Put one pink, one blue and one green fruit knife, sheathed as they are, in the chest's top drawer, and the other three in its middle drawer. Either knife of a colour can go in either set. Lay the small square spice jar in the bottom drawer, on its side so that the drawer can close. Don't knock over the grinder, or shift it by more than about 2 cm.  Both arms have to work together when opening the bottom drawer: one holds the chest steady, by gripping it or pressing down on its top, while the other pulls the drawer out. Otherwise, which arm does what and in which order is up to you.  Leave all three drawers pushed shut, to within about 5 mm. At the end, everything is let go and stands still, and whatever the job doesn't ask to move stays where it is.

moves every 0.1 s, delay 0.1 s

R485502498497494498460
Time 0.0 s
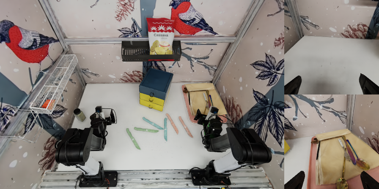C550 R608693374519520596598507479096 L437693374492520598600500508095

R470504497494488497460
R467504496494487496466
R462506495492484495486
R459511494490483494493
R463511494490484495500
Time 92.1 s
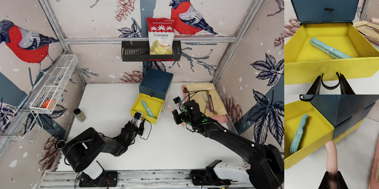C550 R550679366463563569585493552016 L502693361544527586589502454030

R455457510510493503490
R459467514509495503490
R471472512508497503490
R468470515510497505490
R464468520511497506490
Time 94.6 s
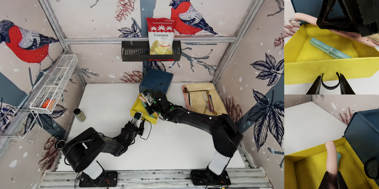C550 R509678381450554567572483567016 L502693361544527586589502454030

R489470505507499508490
R490473505506499507490
R494480503504499505490
R497488501502499503490
R499494499
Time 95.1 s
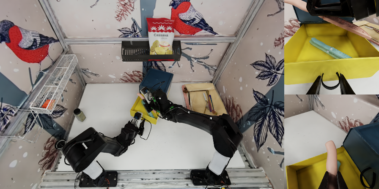C550 R506672383447548570573484567016 L502693361544527586589502454030

R500497498
R501498498
R501498498
R501498499
R501498499
R501498499
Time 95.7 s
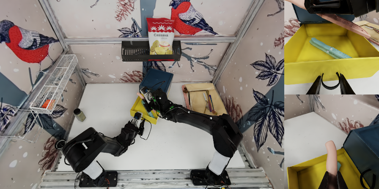C550 R505671383446547570572484567016 L502693361544527586589502454030

R502498499
R502498499
hold
hold
R501503500
R501504500
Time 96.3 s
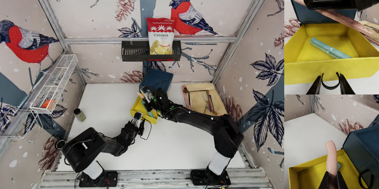C550 R506670383445546570572484567016 L502693361544527586589502454030

R501504500
R501504500
R501504500
R501503500
R502515501492504500490
R504527502485508500490
R505537503479511500490
R505544505476512499490
R506552505474513499490
R508556504472514498490
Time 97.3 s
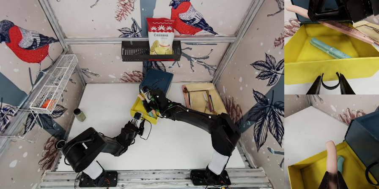C550 R506676382450557565577495563016 L502693361544527586589502454030

R509550503475512498490
R507541502479511499490
R505531500484508499490
R503524500488506499490
R502519501492504499490
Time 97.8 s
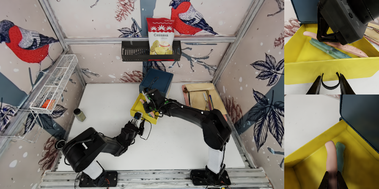C550 R508689383459572555584508553016 L502693361544527586589502454030

R502516501495503499490
R502515502496502499518
R501514503496502499518
R502514503497502499516
R502514503497502498500
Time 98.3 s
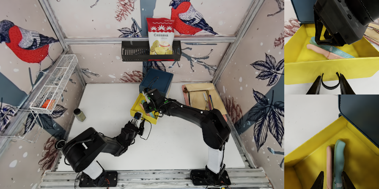C550 R508690382459574553585510552032 L502693361544527586589502454030

R501513502497501498500
R501509502
R499491500506497499500
R497475499514493500500
R495462498520491501500
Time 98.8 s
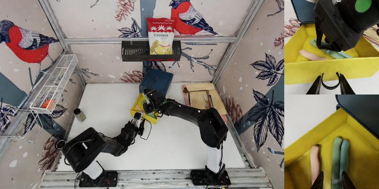C550 R509693383461576552585509551033 L502693361544527586589502454030

R497451496524489501500
R500432491520492502500
R503420485515495503500
R511415486510499502500
R518416490507501501500
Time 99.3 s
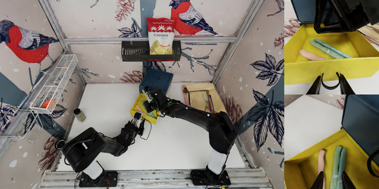C550 R509678381454566560581503559033 L502693361544527586589502454030

R526426506505504499500
R534441519503505496500
R538463529501506495500
R535482532499505494500
R527501531497503493500
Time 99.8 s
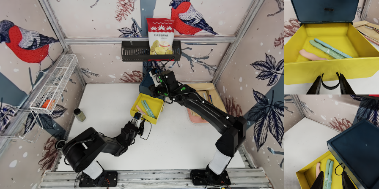C550 R518647389456557569585502553033 L502693361544527586589502454030

R521511530496501493500
R520510530497500495500
R521504532499500496500
R514500521
R512504520501499498500
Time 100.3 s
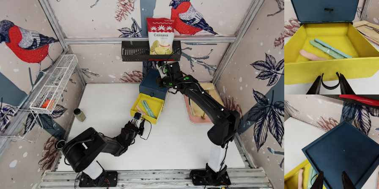C550 R528649405464562570589500546033 L502693361544527586589502454030

R513511521500499498500
R515515529501500498500
R514525528501501498500
R511531523502501499500
R502522513503499500500
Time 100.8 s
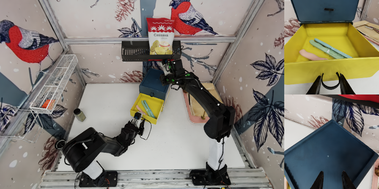C550 R536655414468564570591499542033 L502693361544527586589502454030

R497523507503498500500
R494521504504497500500
R494517503504497500500
R495514501504498500500
R496514499502498499500
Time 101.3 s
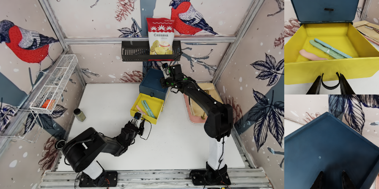C550 R536664418468562571591499541033 L502693361544527586589502454030

R498518496
R499522493498498498500
R500523491497498497500
R501526490495498496500
R501529489494498496500
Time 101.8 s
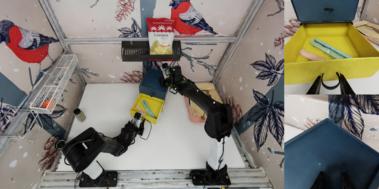C550 R535664420467556575591499541033 L502693361544527586589502454030

R502532488493498496500
R502532487492498495500
R502533486491498495500
R501535486491498495500
R502535486491498495500
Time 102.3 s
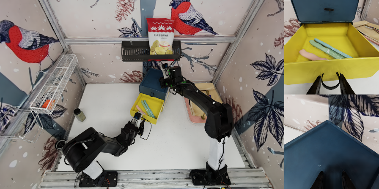C550 R535664421466554577591499541033 L502693361544527586589502454030

R502535485490498494500
R502535484489498494500
R502535484489498494500
R503535484489498494500
R503535484489498494500
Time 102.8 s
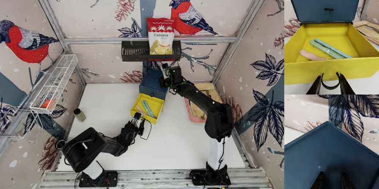C550 R535664421466553578591499541033 L502693361544527586589502454030

R503534485489498494500
R503534485489498494500
R503534485489498494500
R503534485489498494500 L506499514500500500506
R503534485489498494500 L512499527
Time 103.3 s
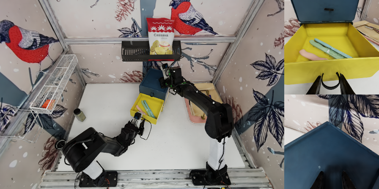C550 R535664421465552578591499541033 L502693362544527586589502454030

R503534485489498494500 L515499531
R503534485489498494500 L516499535
R503534485489498494500 L517499536
R503534485488498494500 L515499533
R503534485488498494500 L516499535
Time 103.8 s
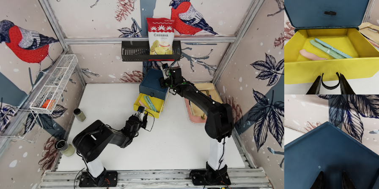C550 R535664421465552578591499541033 L507693374543526586589502455030

R503534485488498494500 L517499536
R503534485489498494500 L515499533
R503532486489498494500 L516499535
R503532486489498494500 L517499536
R503532486489498494500 L516498534
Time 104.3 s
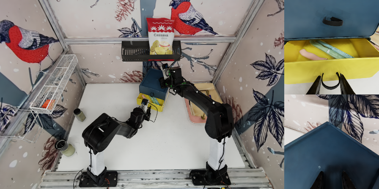C550 R535664421465552578591499541033 L512693387543527586589501455030

R503532486489498494500 L513499528
R503532486489498494500 L511499523
R503532486489498494500 L509499519
R503533486489498494500 L508499515
R503532486489498494500 L505499509
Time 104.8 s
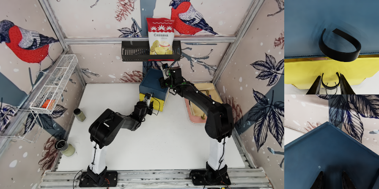C550 R535664421465552578591499541033 L516693397543527586589501455030

R503532486489498494500 L504499506
R503532486489498494500 L504499505
R503532486489498494500 L503499504
R503532486489498494500 L503499504
R503532486489498494500 L503499503
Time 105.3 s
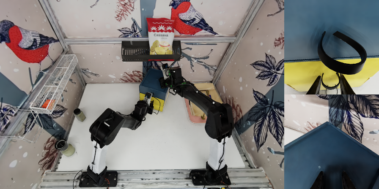C550 R535664421465552578591499541033 L516693398543527586589501455030

R503532486489498494500 L502499502500502500522
R503532486489498494500 L502499501501502500522
R503532486489498494500 L502494502502501500514
R503532486489498494500 L501481505506499498500
R503532486489498494500 L501480505506499498500
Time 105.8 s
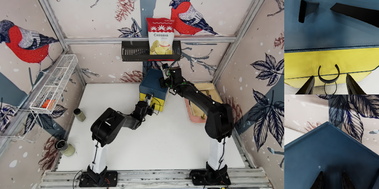C550 R535664421465552578591499541033 L517698398545533583588501453051

R503532486489498494500 L501480505506499498500
R503532486489498494500 L495485491505500498500
R503532486489498494500 L489490477504501499500
R503532486489498494500 L487493472503502500500
R503532486489498494500 L488502474501503500500
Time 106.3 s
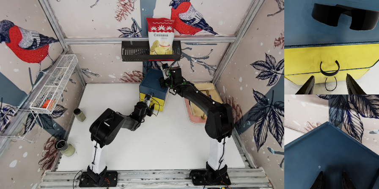C550 R535664421465552578591499541033 L515698395545533583588501452051

R503532486489498494500 L492507480501503500500
R503532486489498494500 L493514481500504501500
R503532486489498494500 L494514482499504501500
R503532486489498494500 L497507488500503500500
R503532486489498494500 L499507492500503500500
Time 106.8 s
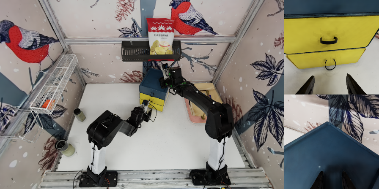C550 R535664421465552578591499541033 L512703387547536581586501450051

R503532486489498494500 L500508496500503501500
R503532486489498494500 L500512496499503502500
R503533486489498494500 L499516497498502503500
R503532486489498494500 L499518497497502503500
R503532486489498494500 L499514498498501502500
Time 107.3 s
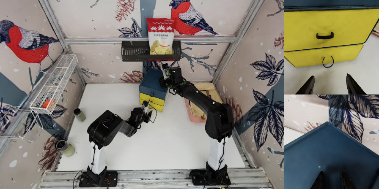C550 R535664421465552578591499541033 L512705386549537579585501447051

R503532486489498494500 L500513499498501502500
R503532486489498494500 L501513500498501502500
R503532486489498494500 L501511500498501502500
R503532486489498494500 L501509500
R503532486489498494500 L500507500
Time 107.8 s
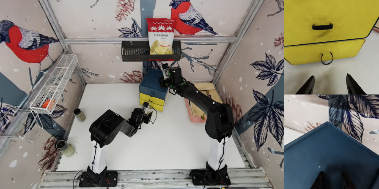C550 R535664421465552578591499541033 L513708386549539578584500446051

R503532486489498494500 L499507499
R503532486489498494500 L499507499
R503532486489498494500 L499507499
R503532486489498494500 L499507499
R503532486489498494500 L499505499
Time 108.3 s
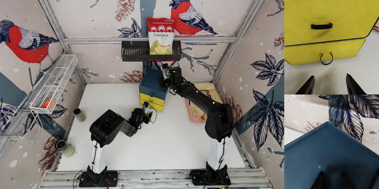C550 R535664421465552578591499541033 L513709386549540577584500446051

R503532486489498494500 L499502499
R503532486489498494500
R503532486489498494500
R503532486489498494500
R503532486489498494500 L505503513
R503532486489498494500 L510507527
R503532486489498494500 L509507526
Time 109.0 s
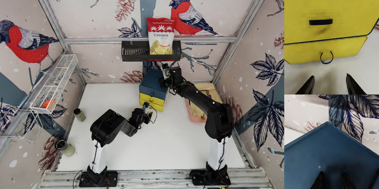C550 R535664421465552578591499541033 L514710388549540577584501446051

R503532486489498494500 L507508520
R503532486489498494500 L506507514
R503532486489498494500 L508505513
R503532486489498494500 L506504510
R503532486489498494500 L502504504
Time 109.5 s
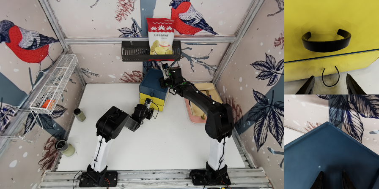C550 R535664421465552578591499541033 L516712397549540577584501446051

R503532486489498494500 L501503501
R503532486489498494500 L501502501
R503532486489498494500 L501502501
R503532486489498494500
R503532486489498494500 L501501501500501500494
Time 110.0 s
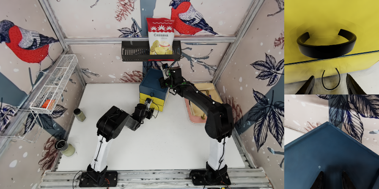C550 R535664421465552578591499541033 L517713398549541577584501446051

R503532486489498494500 L500500500500501500494
R503532486489498494500
R503532486489498494500
R503532486489498494500
R503532486489498494500
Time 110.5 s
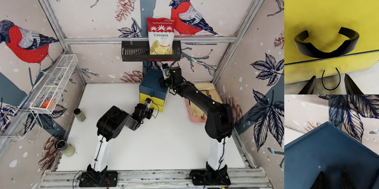C550 R535664421465552578591499541033 L517713398550541577584501445046

R503532486489498494500 L500499500500500500466
R503532486489498494500 L500499500500500500466
R503532486489498494500 L500499500500500500482
R503532486489498494500 L500499500500500500483
R503532486489498494500 L500499500500500500483
R503532486489498494500 L498500495
R503532486489498494500 L496500490
R503532486489498494500 L490500476
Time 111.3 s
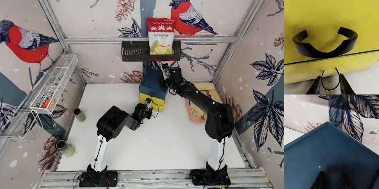C550 R535664421465552578591499541033 L517713398550541576584501445030

R503532486489498494500 L484500463
R503532486489498494500 L483500461
R503532486489498494500 L483500461
R503532486489499494500 L483500459
R503532486489499494500 L483500462
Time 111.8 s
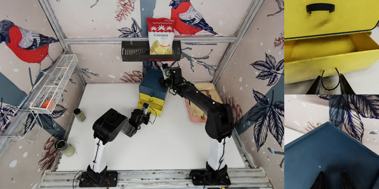C550 R535664421465552578591499542033 L512713386550541576583501445030

R504532486489499494500 L483500461
R504532486489499494500 L484500464
R504532486489499494500 L485500465
R504532486488499494500 L488500473
R503532486488499494500 L490500477
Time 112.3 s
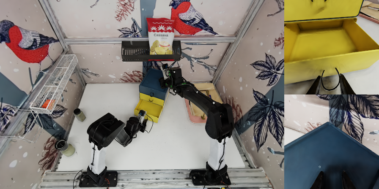C550 R535664421465551578591499542033 L506713372550541576583501445030

R504532486488499494500 L491500479
R504532486488499494500 L491500480
R503532486488499494500 L492500482
R504532486488499494500 L493500484
R504532486488499494500 L494500486
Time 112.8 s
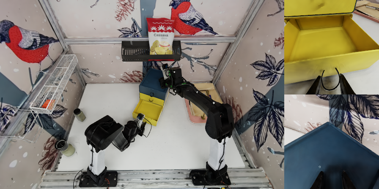C550 R535664421465551578591499542033 L504713367550541576583501445030

R504532486488499494500 L494500486
R504532486488499494500 L494500486
R504532486488499494500 L494500486
R503532486488499494500 L495500489
R504532486488499494500 L496500491
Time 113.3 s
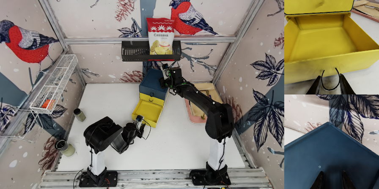C550 R535664421465551578591499542033 L503713363550540576583501445030

R504532486488499494500 L497500493
R504532486488499494500 L497500493
R503532486488499494500 L497500493
R503532486488499494500 L497500493
R503532486488499494500 L498500495500499500523
R504532486488499494500 L499500497500499500523
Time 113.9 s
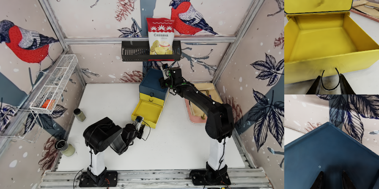C550 R535664421465551578591499542033 L502713362550541576583501445032

R504532486488499494500 L499500499500499500517
R503532486488499494500 L499498501
R504532486488499494500 L500498502
R504532486488499494500 L500498501
R503532486488499494500 L501498501
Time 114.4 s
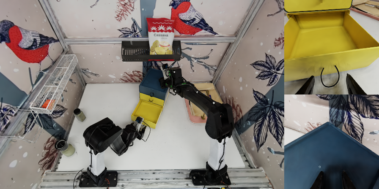C550 R535664421465551578591499542033 L502714361549541577584501445052

R504532486488499494500 L500498501
R503532486488499494500 L501498501
R504532486488499494500
R504532486488499494500
R504532486488499494500
R504532486488499494500
R504532486488499494500
R504532486488499494500 L491494491501494500500
R504532486488499494500 L481488481502488500500
R504532486488499494500 L474485474503485500500
R504532486488499494500 L464487479503480500500
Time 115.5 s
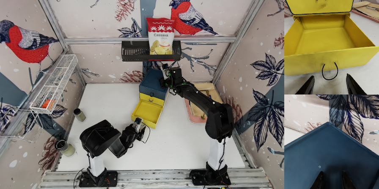C550 R535664421465551578591499542033 L500710357546539580586501449052

R503532486488499494500 L455492486503476501500
R503532486488499494500 L459498491501478502500
R503532486488499494500 L456499495501477502500
R504532486488499494500 L453500498502476503500
R504532486488499494500 L458503498501480503500
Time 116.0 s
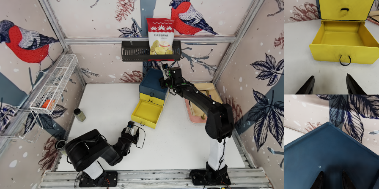C550 R535664421465551578591499542033 L488704352526534590596502471052

R503532486488499494500 L456504500501480503500
R504532486488499494500 L453503503501478503500
R504532486488499494500 L457502504501480503500
R504532486488499494500 L455502505502480503500
R504532486488499494500 L452504506502479503500
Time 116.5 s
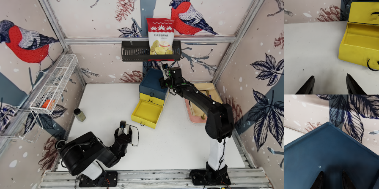C550 R535664421465551578591499542033 L473703352504531595600504495052

R504532486488499494500 L456504505501481503500
R504532486488499494500 L456503506502481502500
R503532486488499494500 L456501507503481502500
R503532486488499494500 L459502507503482502500
R504532486488499494500 L459502507503482502500
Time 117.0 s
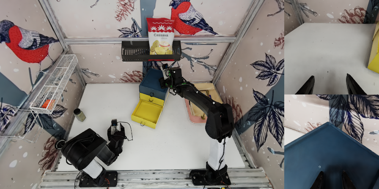C550 R535664421465551578591499542033 L455704355479529593598506520052

R504532486488499494500 L458499509504481502500
R503532486488499494500 L461498510504483502500
R504532486488499494500 L461496512505482502500
R504532486488499494500 L461496513505482502500
R504532486488499494500 L464497511504483503500
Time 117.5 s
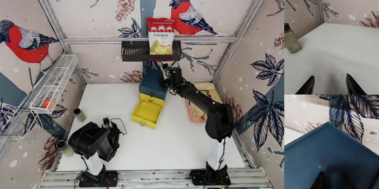C550 R535664421465551578591499542033 L439705357457526586590506543052

R503532486488499494500 L462498510504483503500
R503532486488499494500 L460499510503482503500
R504532486488499494500 L462500509502483503500
R504532486488499494500 L461500510502482503500
R503532486488499494500 L460502509502482503500
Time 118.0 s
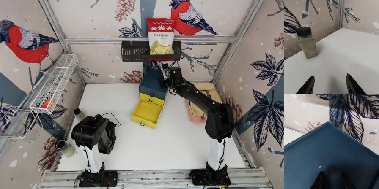C550 R535664421465551578591499542033 L424704361437521575577504563052

R504532486488499494500 L462504507501483503500
R504532486488499494500 L464504506500484503515
R504532486488499494500 L469504505500485503515
R504532486488499494500 L471505505499486503508
R503532486488499494500 L475508502497488502500
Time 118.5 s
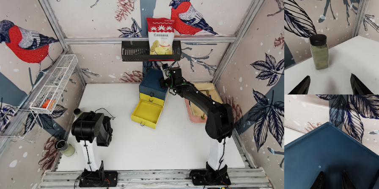C550 R535664421465551578591499542033 L410702365422516561562501578066

R504532486488499494500 L481509500496491502500
R504532486488499494500 L484510499496492502500
R503532486488499494500 L486512499495493501500
R503532486488499494500 L487512499495494501500
R504532486488499494500 L487510499496494501500
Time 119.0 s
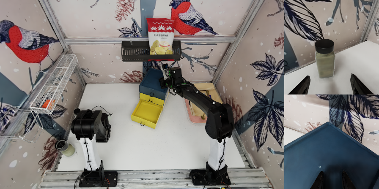C550 R535664421465551578591499542033 L403702366416514553554500584066

R504532486488499494500 L489511499496495501500
R503532486488499494500 L489512499495495501500
R503532486488499494500 L490511498495495501500
R504532486488499494500 L492511498495496501500
R504532486488499494500 L495512497495497500500
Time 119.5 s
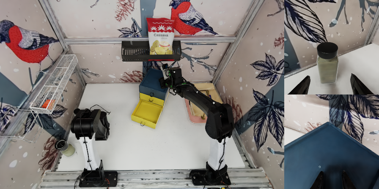C550 R535664421465551578591499542033 L400702367414513549549499587066

R504532486488499494500 L496512497495498500500
R504532486488499494500 L497512497495498500500
R504532486488499494500 L497511497496498500500
R504532486488499494500 L497510497496498500500
R503532486488499494500 L497509498496499500500
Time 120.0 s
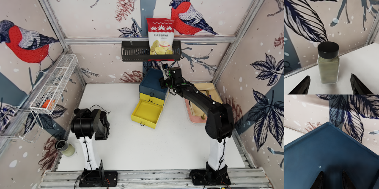C550 R535664421465551578591499542033 L400703367413513548548501588066

R504532486488499494500 L498505498
R503532486488499494500 L499503499
R503532486488499494500
R503532486488499494500
R503532486488499494500
